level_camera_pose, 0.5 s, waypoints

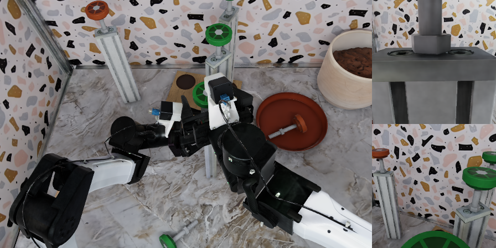R 3 473 348, -30 5 95, 95 -1 30, 83. L 3 604 353, 99 -16 3, 3 0 -100, 61. Camera 853, -7 85 52, 100 8 0
R501618337470505595595499530083 L501651338599484503503500400061

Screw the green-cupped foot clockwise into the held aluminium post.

R501619337470505595595499530067 L501651338599484503503500400020
